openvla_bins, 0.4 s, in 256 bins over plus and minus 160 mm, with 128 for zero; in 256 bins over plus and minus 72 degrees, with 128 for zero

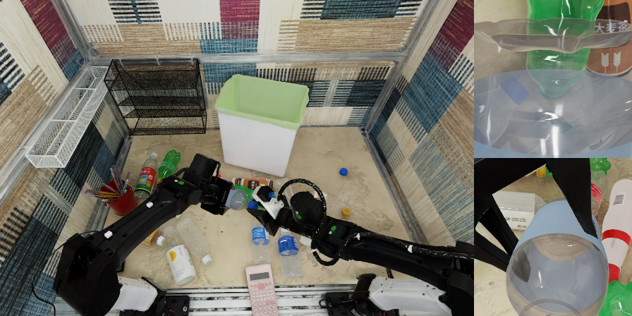R 50 144 742, -78 -17 60, 53 -71 47, 30. L -22 126 798, 54 23 81, 31 -95 6, 54. Camera 868, -2 -63 -78

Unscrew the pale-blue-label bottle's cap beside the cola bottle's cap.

169 117 127 124 135 132 64 130 98 103 134 129 130 130
